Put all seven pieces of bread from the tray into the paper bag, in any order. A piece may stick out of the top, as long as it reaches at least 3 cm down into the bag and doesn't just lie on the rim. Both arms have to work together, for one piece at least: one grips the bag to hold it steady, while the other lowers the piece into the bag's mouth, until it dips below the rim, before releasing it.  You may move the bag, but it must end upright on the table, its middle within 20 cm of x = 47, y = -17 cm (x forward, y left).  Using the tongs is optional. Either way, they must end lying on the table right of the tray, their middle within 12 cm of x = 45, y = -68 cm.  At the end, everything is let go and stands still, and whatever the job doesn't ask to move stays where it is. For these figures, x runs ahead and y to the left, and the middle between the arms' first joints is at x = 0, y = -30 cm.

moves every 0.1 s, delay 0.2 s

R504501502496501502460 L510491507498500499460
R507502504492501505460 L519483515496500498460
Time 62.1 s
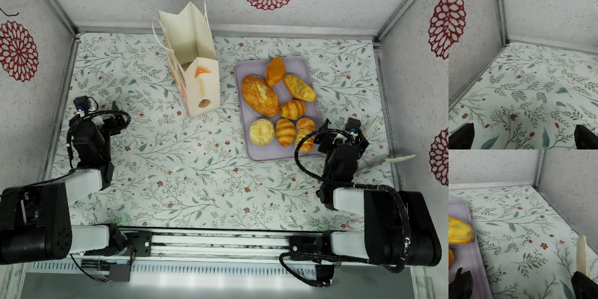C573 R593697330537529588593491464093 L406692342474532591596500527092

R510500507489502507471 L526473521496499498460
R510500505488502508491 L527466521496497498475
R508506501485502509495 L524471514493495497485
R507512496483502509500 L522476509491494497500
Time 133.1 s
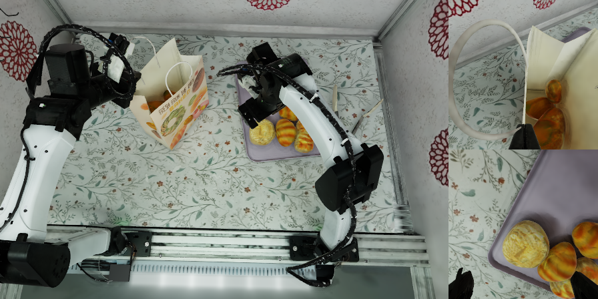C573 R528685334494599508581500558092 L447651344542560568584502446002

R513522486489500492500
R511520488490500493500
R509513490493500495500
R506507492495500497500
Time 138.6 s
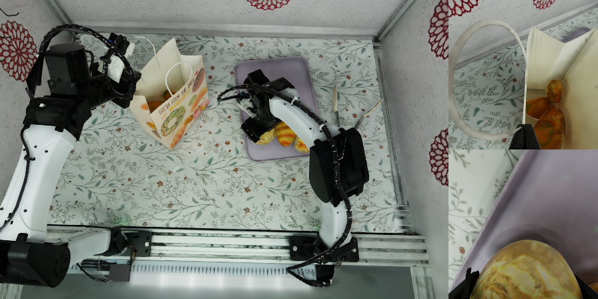C573 R530708332501600500577500564077 L447651344543560568584502446002

R480432507512498512500
R477426509515498515500
R473420512519497517500
R471418513520497519500
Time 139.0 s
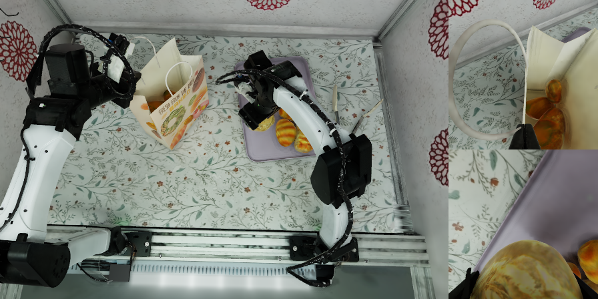C573 R526692337493599510577499564077 L447651344543560568584502446002

R469419513521497519500
R467420513521497520500
R464420513522496521500
R462417513523496522500
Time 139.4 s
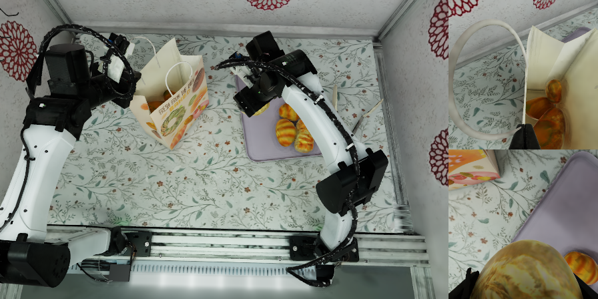C573 R518672342478594526575499567077 L447651344543560568584502446002

R472434509518498517500
R476429510519498518500
R479425512520498520500
R481414517524498523500
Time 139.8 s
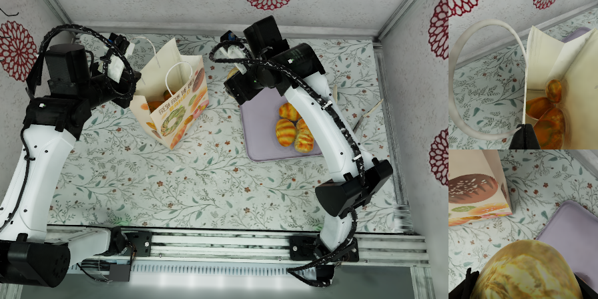C573 R510659346466586537572499569077 L447651344543560568584502446002

R486428514520499519500
R488425514521499519500
R479432512520498519500
R467436512520497520500
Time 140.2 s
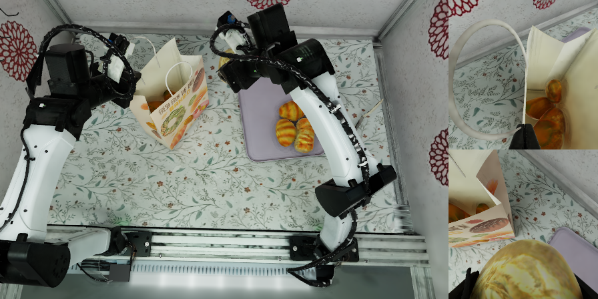C573 R505646349455576547571498571077 L447651344543560568584502446002

R461445511518496518500
R453458506515495516500
R447470503512494515500
R447480501510495513500
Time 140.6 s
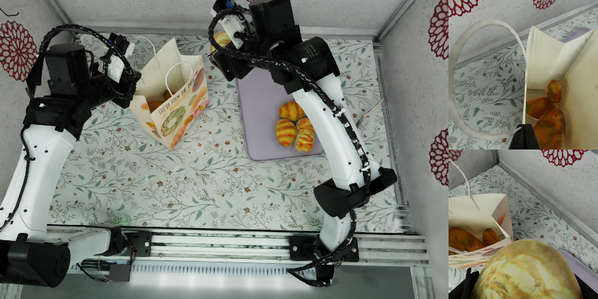C573 R497633352444562556569497572077 L447651344543560568584502446002

R448483500509495513500
R450480499509496514500
R460475500510498513500
R461476498509498513500
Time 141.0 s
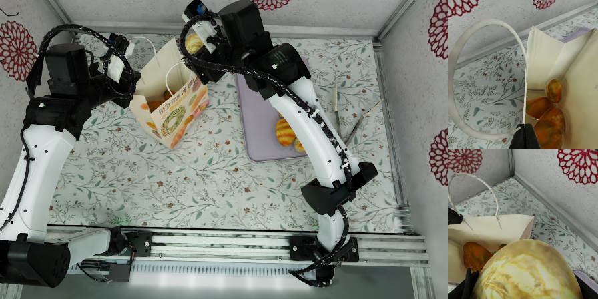C573 R481636350438558552563499577077 L447651344543560568584502446002

R460479497509498513500
R461486496508499512500
R463492496507499512500
R475501500506500510500
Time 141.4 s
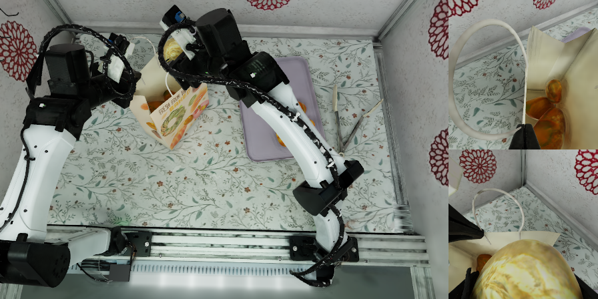C573 R470637347432553550559500580077 L447651344543560568584502446002

R486502505507502510500
R494489507508503510500
R497472505511503512500
R499464503510502512500
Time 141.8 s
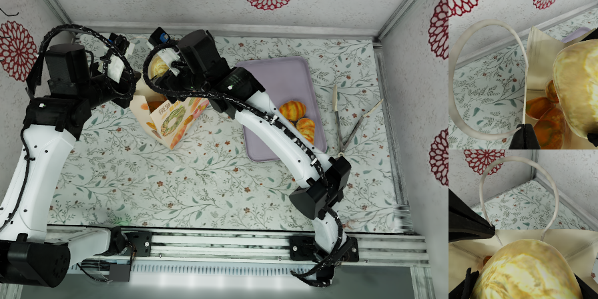C573 R463652346432557547558502581077 L448651344543560568584502445002

R500468502509502511500
R500472502508502510500
R500476501507502509500
R501479500506502508500
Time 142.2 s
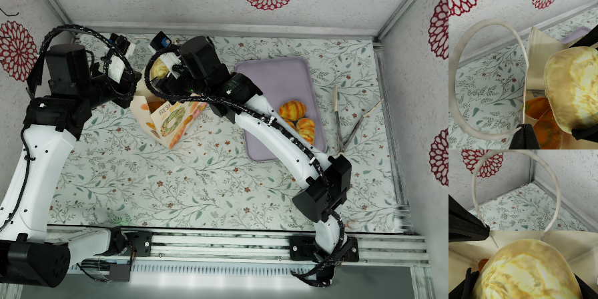C573 R463652347431553549558501581077 L448651344543560568584502445002

R501482500505502507500
R501486500505502506500
R502488501504502505500
R502489501503502505500
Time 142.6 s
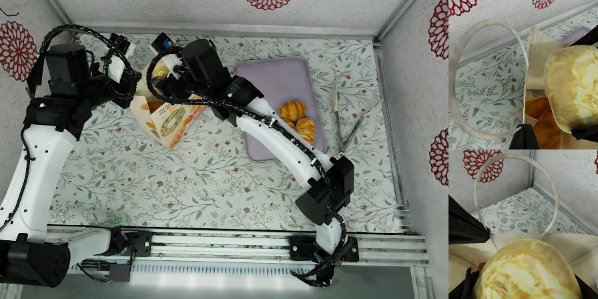C573 R463651347429549551558501581077 L448651344543560568584502445002

R502489501503502504500
R502489500503501503500
R503489499502501503500
R503489499502501503500
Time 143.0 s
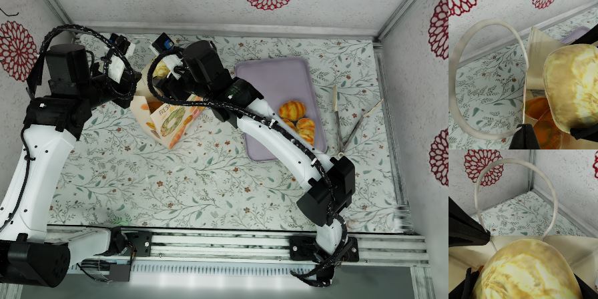C573 R463651347428547551558501581077 L448651344543560568584502445001

R502490499502501503500
R502490499502501502500
R502491499
R502491499
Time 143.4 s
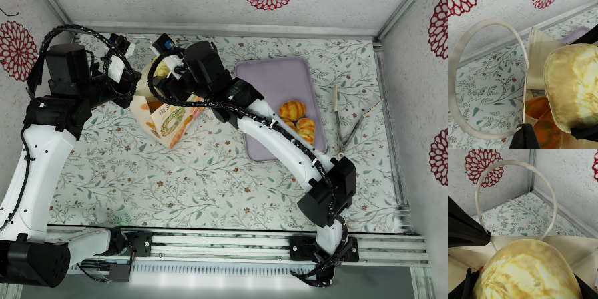C573 R463651347428546552559501581077 L448651344543560568584502445001

R502491500
R501491500
R500491500
R500492500
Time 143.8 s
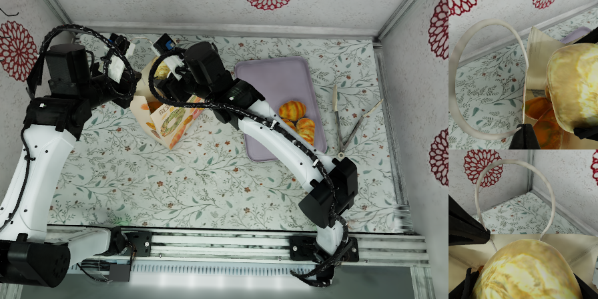C573 R463651347428546552559501581077 L448651344543560568584501446001

R500492500
R500492500
R499493500
R499494500
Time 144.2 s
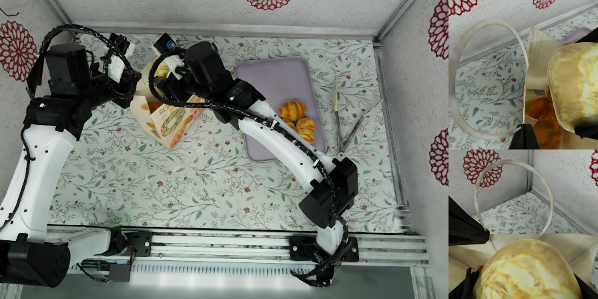C573 R464650347429546553559500580077 L448651344543560568584501446001

R499495500
R499496501
R499496501
R499496500
R499496500
R499496501
R499496501
R499496500
R499497500
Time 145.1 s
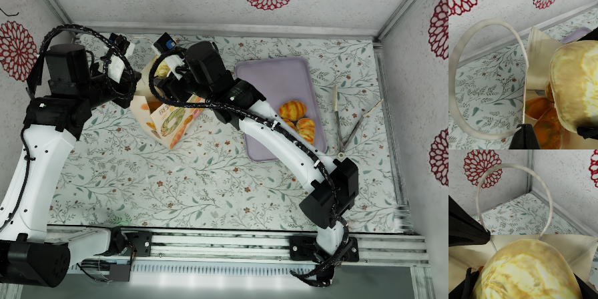C573 R464650347428546553559500580077 L447651344543560568584501446001

hold
hold
R499499500500500501516
R499499500500500501516
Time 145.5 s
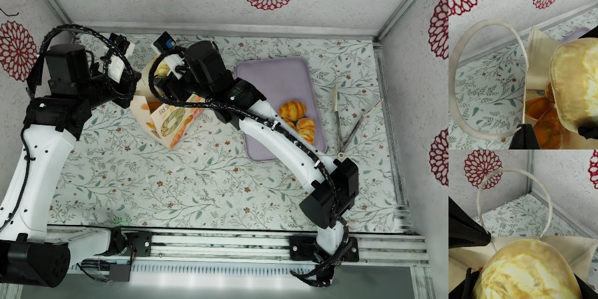C573 R464649347428545553559500581077 L447651344543560568584501446001

R499500500500500501510
hold
hold
R501502500
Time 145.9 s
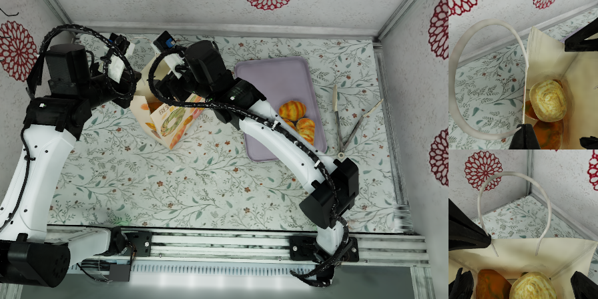C573 R463648347428544553560500580092 L447651344543560568584501446001

R501503500
R500504499
R516490492498501499500
R532477486497503498500
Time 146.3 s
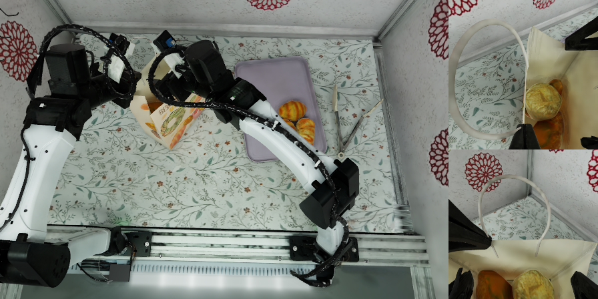C573 R463648347428544553560500580092 L447651344543560568584502446001

R546478487493507497500
R553487493489510496500
R549508499486511493500
R546533502481512490500
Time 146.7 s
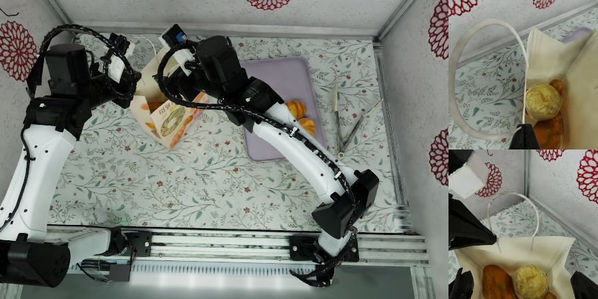C573 R474634343429541557563502578092 L447651344543560568584502446001

R545547503478513488500
R540546502479512489500
R542543502480513490500
R543540501481514490500
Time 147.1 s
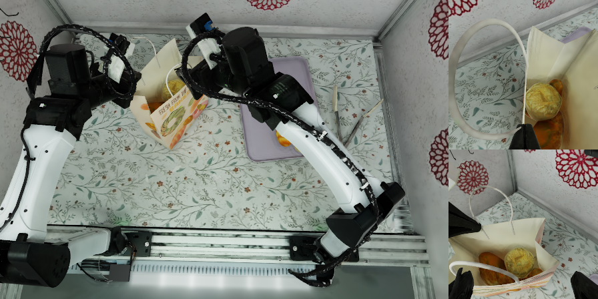C573 R486637344437552558571509569092 L447651344543560568584502446001

R538538500482512491500
R539541500482513491500
R541545500481513490500
R538543499482512491500
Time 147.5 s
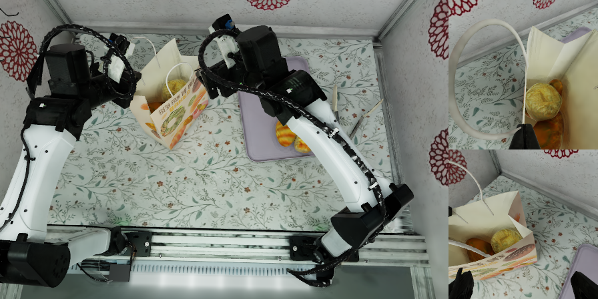C573 R497643345446561557579515559092 L447651344543560568584502446001

R540542499482513491500
R542543497481513491500
R538540495482512491500
R541540494481513491500
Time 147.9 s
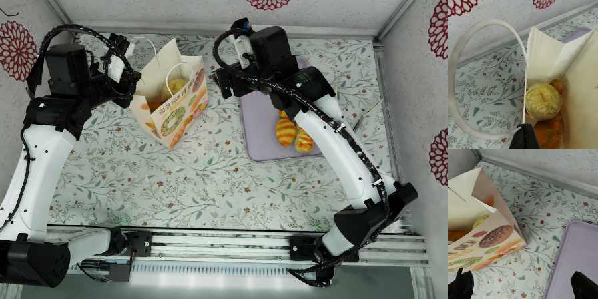C573 R507650346455571555586519547092 L447651344543560568584502446001

R542542492480513491500
R539541492481512491500
R542544491480513490500
R543545490479513490500
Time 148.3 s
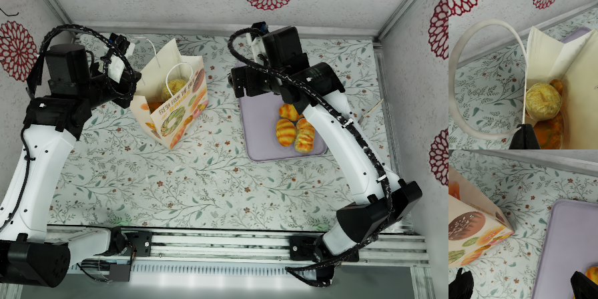C573 R518656346464578551592521533092 L447651344543560568584502446001

R539544489480512491500
R541548489479512490500
R542551487477513490500
R538548487478512490500
